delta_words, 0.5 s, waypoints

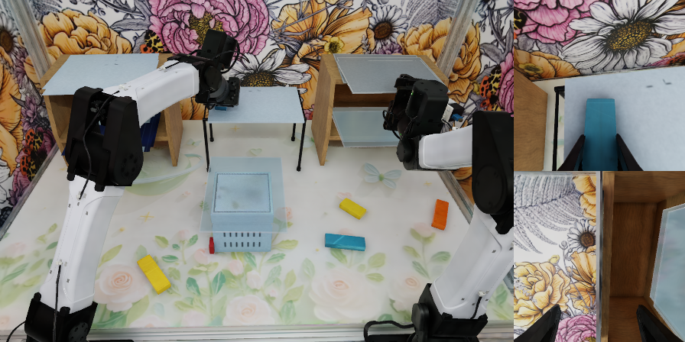R 343 408 748, 14 3 99, -1 100 -3, 71. L -78 469 818, 8 65 76, 99 0 -10, 29. Camera 664, 1 66 75, 100 -2 0

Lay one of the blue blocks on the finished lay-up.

R left 1 up 1 tipaway 0 close 1 L up 2 tipaway 1 close 14
